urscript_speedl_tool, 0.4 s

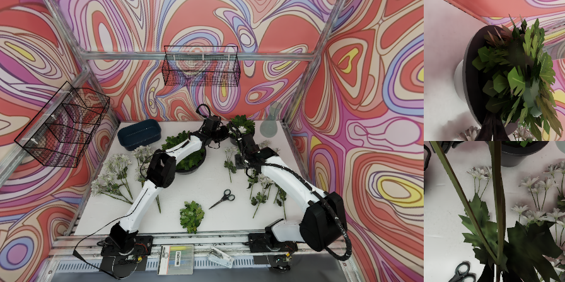R 157 700 461, 0 85 53, 99 -6 9, 4. L 108 756 687, 70 48 53, 63 -77 -13, 3. Camera 857, 1 77 64, 100 -1 0

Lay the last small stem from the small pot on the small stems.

speedl(in_tool([-0.136, -0.017, 0.016, 0.08, -0.26, 0.12]), a=5) # right
rq_move(248) # right
speedl(in_tool([0.000, 0.000, 0.000, 0.00, 0.00, 0.00]), a=5) # left
rq_move(244) # left
